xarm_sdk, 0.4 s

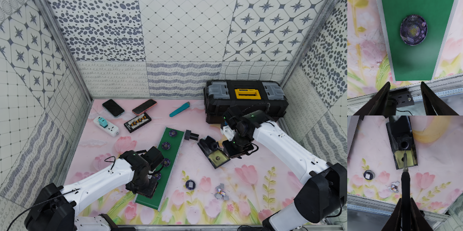R 272 -184 167, 7 2 -100, 31 -95 0, 14. L 155 176 85, 0 1 -100, -35 -94 -1, 58. Camera -111 59 887, 64 0 -77, 0 -100 0
right.set_servo_cartesian([271.5, -184.1, 167.3, 179.7, -4.1, 18.2])
right.set_gripper_position(135)
left.set_servo_cartesian([154.8, 176.2, 85.2, -179.6, 0.2, -20.3])
left.set_gripper_position(564)

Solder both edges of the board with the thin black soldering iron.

right.set_servo_cartesian([278.1, -179.7, 159.7, 180.0, -4.0, 18.2])
right.set_gripper_position(0)
left.set_servo_cartesian([154.8, 176.2, 85.2, -179.6, 0.3, -20.3])
left.set_gripper_position(556)
